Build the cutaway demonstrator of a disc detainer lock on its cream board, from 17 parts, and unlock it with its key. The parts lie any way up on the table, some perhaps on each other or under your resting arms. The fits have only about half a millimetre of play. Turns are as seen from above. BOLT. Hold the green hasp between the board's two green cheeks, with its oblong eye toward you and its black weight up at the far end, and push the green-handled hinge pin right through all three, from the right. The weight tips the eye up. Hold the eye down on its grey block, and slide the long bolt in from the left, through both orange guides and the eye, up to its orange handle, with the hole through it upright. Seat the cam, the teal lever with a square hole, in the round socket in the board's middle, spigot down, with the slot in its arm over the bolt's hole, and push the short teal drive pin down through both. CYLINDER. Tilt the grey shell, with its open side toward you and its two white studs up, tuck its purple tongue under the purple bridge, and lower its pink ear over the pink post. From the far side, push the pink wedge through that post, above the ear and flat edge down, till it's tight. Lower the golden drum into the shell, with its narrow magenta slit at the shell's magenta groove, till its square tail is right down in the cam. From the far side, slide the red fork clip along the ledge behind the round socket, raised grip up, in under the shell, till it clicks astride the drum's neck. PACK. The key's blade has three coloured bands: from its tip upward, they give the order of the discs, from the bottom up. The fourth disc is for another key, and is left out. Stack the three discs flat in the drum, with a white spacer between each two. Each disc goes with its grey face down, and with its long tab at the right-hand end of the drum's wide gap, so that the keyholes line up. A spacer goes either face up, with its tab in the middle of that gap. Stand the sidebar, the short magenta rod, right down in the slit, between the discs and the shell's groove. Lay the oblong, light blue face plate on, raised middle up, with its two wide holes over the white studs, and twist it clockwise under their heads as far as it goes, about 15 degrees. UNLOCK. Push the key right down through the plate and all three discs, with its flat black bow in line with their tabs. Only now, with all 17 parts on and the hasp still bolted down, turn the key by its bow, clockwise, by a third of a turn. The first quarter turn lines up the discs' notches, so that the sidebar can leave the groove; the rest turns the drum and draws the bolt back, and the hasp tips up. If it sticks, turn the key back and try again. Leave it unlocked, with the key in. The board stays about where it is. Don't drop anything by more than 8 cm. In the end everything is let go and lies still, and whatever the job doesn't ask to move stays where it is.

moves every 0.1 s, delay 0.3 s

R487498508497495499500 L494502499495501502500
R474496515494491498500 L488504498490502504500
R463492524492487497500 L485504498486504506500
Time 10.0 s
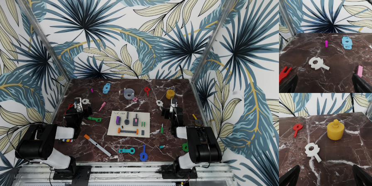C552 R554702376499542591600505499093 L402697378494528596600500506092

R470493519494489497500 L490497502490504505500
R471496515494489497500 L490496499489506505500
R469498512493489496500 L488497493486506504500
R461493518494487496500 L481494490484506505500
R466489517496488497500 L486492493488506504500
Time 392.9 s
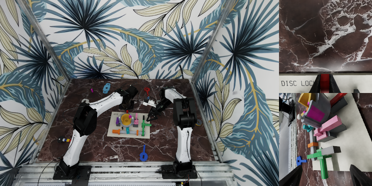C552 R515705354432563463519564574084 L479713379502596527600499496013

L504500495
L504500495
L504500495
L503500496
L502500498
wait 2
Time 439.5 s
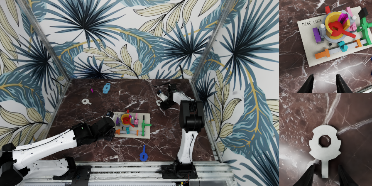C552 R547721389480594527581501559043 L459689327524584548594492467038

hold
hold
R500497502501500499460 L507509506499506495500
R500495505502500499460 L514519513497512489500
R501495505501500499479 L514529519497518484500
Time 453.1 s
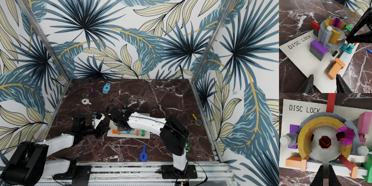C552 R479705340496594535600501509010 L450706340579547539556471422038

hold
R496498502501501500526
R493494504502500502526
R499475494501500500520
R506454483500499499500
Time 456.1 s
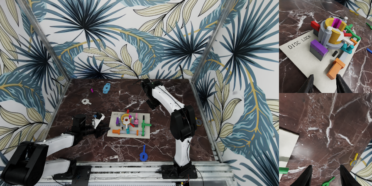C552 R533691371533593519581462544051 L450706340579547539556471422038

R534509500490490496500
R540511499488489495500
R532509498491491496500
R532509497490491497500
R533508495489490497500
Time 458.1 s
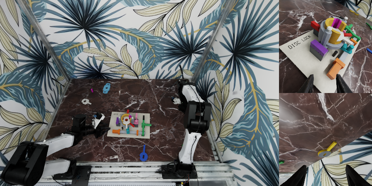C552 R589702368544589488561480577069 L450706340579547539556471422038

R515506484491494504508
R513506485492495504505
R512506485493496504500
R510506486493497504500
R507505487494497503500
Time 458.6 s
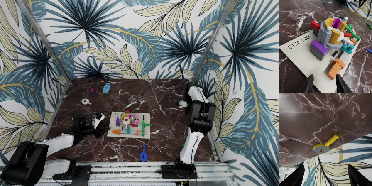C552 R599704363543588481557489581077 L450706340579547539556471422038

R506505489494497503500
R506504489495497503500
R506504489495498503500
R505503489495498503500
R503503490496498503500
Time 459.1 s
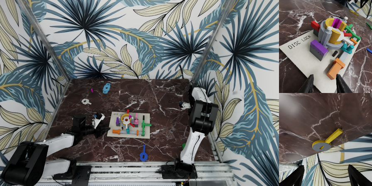C552 R604705360543588478557494582077 L450706340579547539556471422038

R500502492496498503500
R499502493497498503500
R498502493497498503500
R498502493497498503500
R498502493497498503500
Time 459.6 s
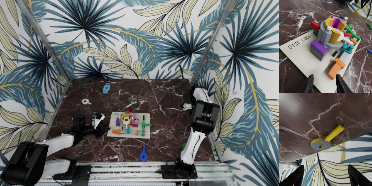C552 R606706359542587476557495582077 L450706340579547539556471422038

R498501493497498503500
R498500495498499502500
R497499497
R497499498
R497499498
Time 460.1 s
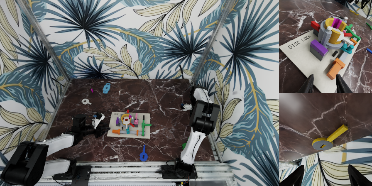C552 R606706358542587475555497583077 L450706340579547539556471422038

R498499499
R499499500
R499498500
hold
R500498501
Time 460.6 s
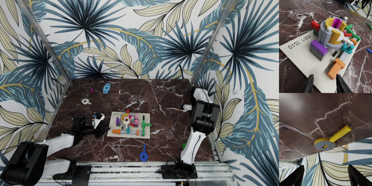C552 R606707357541588474555499583077 L450706340579547539556471422038

R500498501
R500498501
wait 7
R500499500501501500507
R501501499501501500507
R503512499500504500500
R505521499499506500500
R506527499499508500500
R507532499498508500500
R506532499498507500500
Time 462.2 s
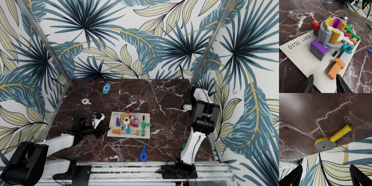C552 R606706357540588474556499583084 L450706340579547539556471422038

R505529498498505500500
R505525497498503500500
R506524497
R505521498
R505521497
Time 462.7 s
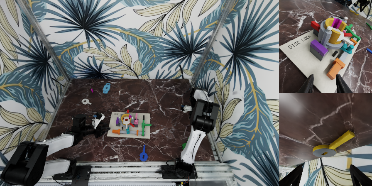C552 R607712357539587471561499579084 L450706340579547539556471422038

R505521495
R505522494497501501500
R505519496497501501500
R504516498
R503516499
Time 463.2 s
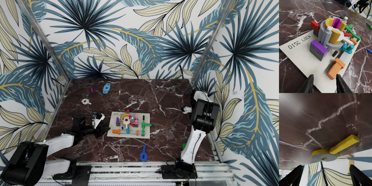C552 R608715356539587471562499578084 L450706340579547539556471422038

R503515499
R502515498
R502515498
R502512498
R502507499
R501502499
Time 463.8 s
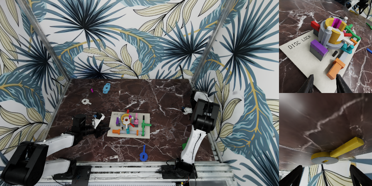C552 R609717355538587470563499578084 L450706340579547539556471422038

hold
hold
hold
R501497502500500500460 L500496506502499509500
R502493505501500499460 L499492512503498517500
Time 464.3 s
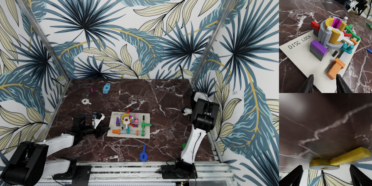C552 R609719355538587469563501578084 L450706340579547539556471422038

R502494505501500499474 L498484515505499524500
R502494505501500499488 L496483512505499528500
R501494504501500500488 L491487503503500531500
R501494504501500500488 L487490496502500533500
R501494504 L482487487501501534500
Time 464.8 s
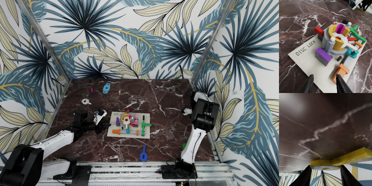C552 R609719355538587469562501578051 L451699345572554543560483422038

R501495503 L479484482502502534500
R500498500 L477482474501503534500
L476483468501504534500
L478488460499505531500
L480491455498505528500
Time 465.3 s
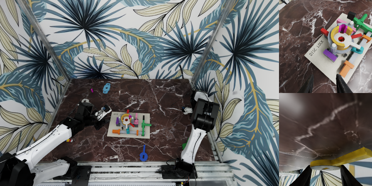C552 R610718356538587470562499578051 L450688345551572547559510420038

L482497462498504522500
R497487499 L484506462496503517500
R494475498 L485514461495501514500
R492463497501500501490 L488518456494501512500
R492463499 L488518463494500510500
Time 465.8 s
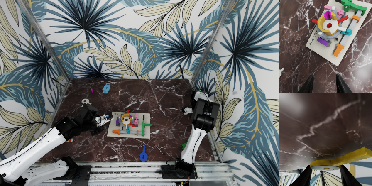C552 R609718356538587469562500578051 L448681331534583544544527415038

R483461505506502503490 L485521464494499510500
R474462512509503505490 L484521464495499510500
R465463517511504507490 L484522460496501510500
R468470514509503506490 L484518470497500509500
R465472513509504507490 L480518473499501509500
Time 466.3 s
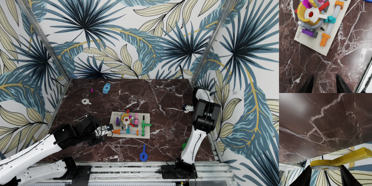C552 R608710356535588469563502578051 L448685317528588537536526410038

R462474513510505508490 L477519473501503510500
R457473516511506509490 L474521468502507511500
R464476513510505507490 L477516478503504510500
R461478513510505508490 L479513489506503510500
R459481512510506510490 L481510497509503511500
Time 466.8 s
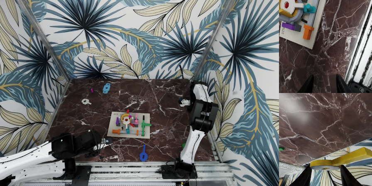C552 R597702362527593475565502576051 L445690303525591532526526407038

R453481515511506511490 L482511498510506512500
R461482513510505509490 L483508501509504510500
R459484514511505510490 L486506505510505510500
R457485515511505511490 L488505508511506512500
R452486518512505512490 L489505508512509513500
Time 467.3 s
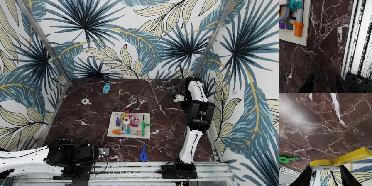C552 R583698367516597482567503574051 L441693296523591535513532406038

R460486517511504510490 L489505508511508513500
R458486515511505511490 L494500510512509512500
R456485515510506512490 L499495512514510511500
R449485515510506513490 L503491514516512510500
R458485513509504511490 L503490512514510507500
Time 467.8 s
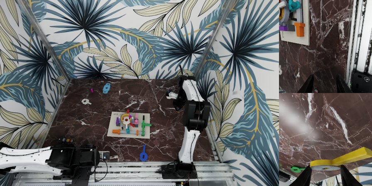C552 R569698370504599486569508572051 L440693297519589541503541409038

R456484512509505512490 L504488514514509507500
R455483511508505513490 L505489515514509508500
R448482511508505515490 L506489516515510510500
R456482510508504513490 L504491513513509508500
R455481508507504513490 L504490513513509508500
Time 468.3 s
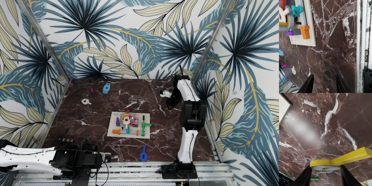C552 R555698372492599489571514570051 L442692300515586550488551415038

R454480506506505514490 L505489514514509508500
R447479505505505516490 L506488515515510510500
R455480505506504514490 L505489513513508508500
R455478504505504514490 L505488512513508509500
R454477502504504515490 L506487513514509510500
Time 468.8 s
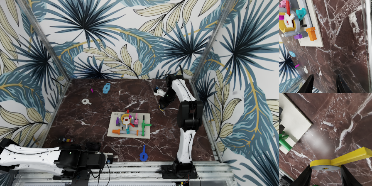C552 R540696372479597489570523567051 L443691303512581558475559423038

R447475500503504517490 L507486514515509511500
R455477501504503514490 L505488512512508509500
R455475499503503515490 L505488511513508509500
R454474497502503516490 L505487512513508510500
R448471495501503518490 L506486513515508512500
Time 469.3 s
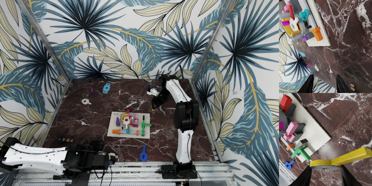C552 R526694370467593487568533565051 L446689307509575565461563433038

R456473496502502515490 L505487511512507510500
R455472494501502515490 L505487511513507510500
R454470492500502516490 L505486511513507511500
R449469489499502518490 L506486512515508513500
R458471492500502516490 L505487510513507510500
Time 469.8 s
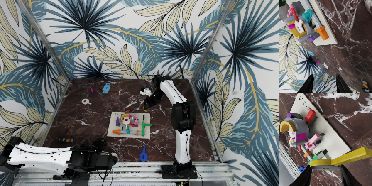C552 R512691367455588483565545562051 L448688310507569572449564443038

R458470490499502516490 L505487509513507511500
R458468487497502516490 L506486509513507512500
R452465483496501517490 L507485510514507514500
R459467486498500515490 L505487508512506511500
R460466484497500516490 L505486508513506511500
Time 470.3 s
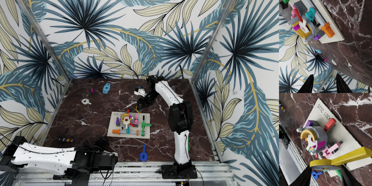C552 R499688362445581478560556557051 L450686313505562578438563453038

R460465482496500517490 L506486508514507512500
R456463478494500518490 L507485509515507514500
R463466482496499515490 L506486507512506512500
R464472478492499515490 L507484507513506513500
R464477474489499514490 L508484507514507515500
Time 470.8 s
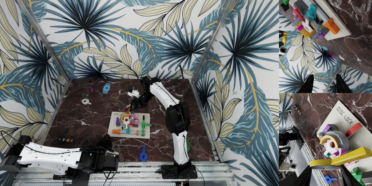C552 R487683356437572470553568551051 L453684315503555584428559464038

R463481473487498514490 L507485507515507515500
R460485468486497515490 L508485507515507516500
R460488468486497515490 L508484506515506516500
R461491470486497515490 L508484506515506516500
R467489477489497514490 L506485505513505513500
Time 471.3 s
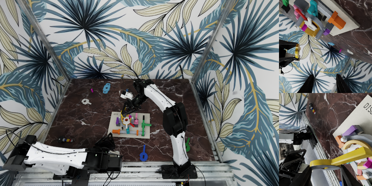C552 R475679347431560460544579543051 L456681317501546589418552474038

R473491481491498513490 L503488504511505512500
R479496483492498510490 L502491503510504512500
R483501484493498508490 L501494503509503511500
R485499485495497508490 L500495503508503511500
R486498487496497508490 L500494502507502509500
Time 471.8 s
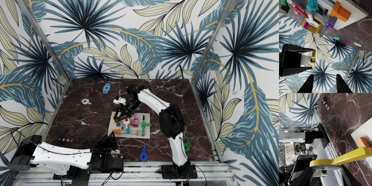C552 R465679338427547450535588532051 L458679319500538593411542483038

R488498488496498507490 L499495502507502509500
R488498488496498506490 L498496502507502509500
R488499488495498506490 L498495503507502509500
R488498488496497506490 L497495503507502509500
R489497490496498506490 L497495502506502508500
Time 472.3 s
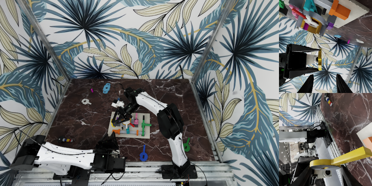C552 R463681334427543447533590528051 L459680319499535594408537486038

R491498492497498505490 L497495502506501507500
R492498493497499505490 L497495502506501506500
R493497494497499505490 L497495502506501506500
R493497494497499505490 L496495502504501505500
R493496494498499505490 L496497501503501505500
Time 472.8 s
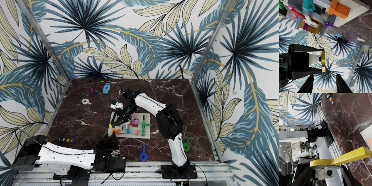C552 R461682332427541445531591526051 L460680320499533594407534487038

R494496495498499504490 L497499500502501504500
R496497497499499503490 L497500500
R498496500 L498501500
R500498501
hold
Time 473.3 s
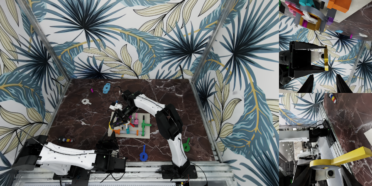C552 R460682330426537444529593524051 L459678320499529596405531489038

hold
hold
L496503500498499499500
L491506501497498499500
L494508510497499498500
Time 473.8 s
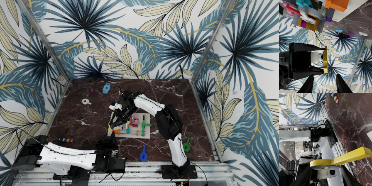C552 R460681330426536443527593524051 L458679320498529596405528490038

L499508518496499497500
L505507521496500495500
L513505515496502495500
L512506512497502496500
R499500497 L508507511497501497500
R499499498 L505507510497501497500
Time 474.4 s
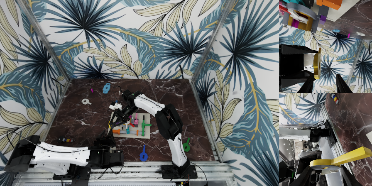C552 R460681331426536444527593525051 L455681325496529595405528488038

R499500498 L505505508497501496500
L509500505498501496500
L514496502499501496500
L514496501499501495500
L513496501499501495500
